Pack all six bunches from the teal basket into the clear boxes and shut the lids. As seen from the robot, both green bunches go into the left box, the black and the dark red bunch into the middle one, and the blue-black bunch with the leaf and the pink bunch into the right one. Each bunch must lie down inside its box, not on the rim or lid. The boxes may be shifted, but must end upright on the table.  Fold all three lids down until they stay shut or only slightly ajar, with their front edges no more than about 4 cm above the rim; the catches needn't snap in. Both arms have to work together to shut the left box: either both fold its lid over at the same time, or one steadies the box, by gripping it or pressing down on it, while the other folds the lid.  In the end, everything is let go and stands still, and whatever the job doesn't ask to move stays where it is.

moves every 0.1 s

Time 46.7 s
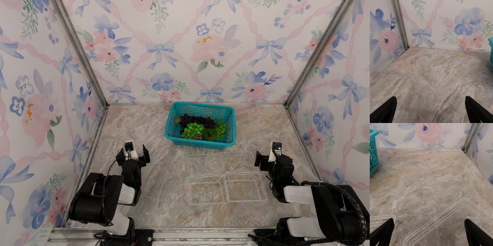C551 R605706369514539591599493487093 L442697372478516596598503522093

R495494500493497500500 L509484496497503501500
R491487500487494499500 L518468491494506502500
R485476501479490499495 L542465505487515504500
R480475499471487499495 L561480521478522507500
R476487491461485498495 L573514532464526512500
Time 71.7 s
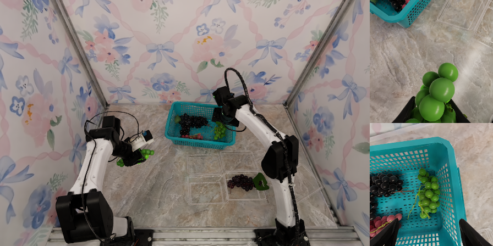C551 R554688405511588547596502474079 L459684352544586524549499413041

R499497501
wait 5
R498514504498500499500
R496530508495500497500
R494551512492500494500
R493573514488500491500
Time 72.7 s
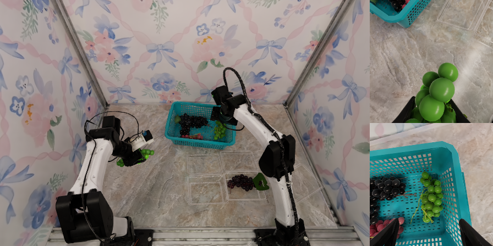C551 R552691409512588547596501474079 L459684352544586524549499413041

R497580509487500491500
R500573505489500492500
R502557503493500495500
R502548506497500497500
R502551507498500497500
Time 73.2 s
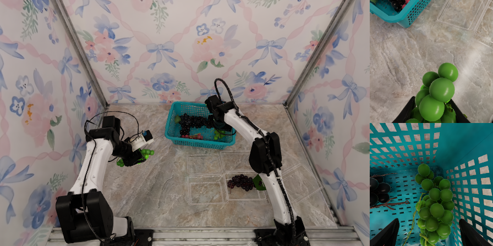C551 R551709411516590540596494474079 L459684352544586524549499413041

R502558507497500497500
R503551505496500497500
R504540502496500497500
R504529500497500498460
R504524500497500498460
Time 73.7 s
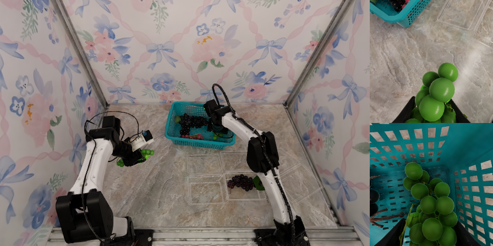C551 R551718413518590540596493474062 L459684352544586524549499413041

R504524499496500498460
R504523498496500498460
R504522497496500498463
R502522496496499499470
R502523496495499499471
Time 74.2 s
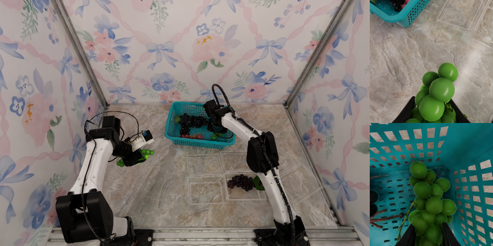C551 R551718413518590541596492473030 L459684352544586524549499413041

R501522496495499499471
R501506495497499500490
R501490495
R501471495499499500490
R501454496501499501490
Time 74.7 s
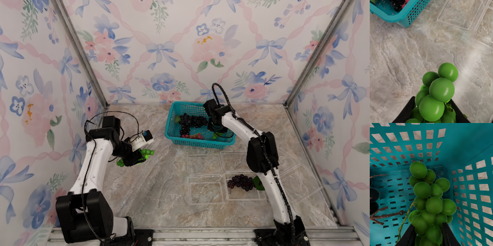C551 R551717413519590540596492474029 L459684352544586524549499413041

R501439495504499502490
R503428493506500503490
R506415485510500505490
R508399480516500507490
R509400479517500507490
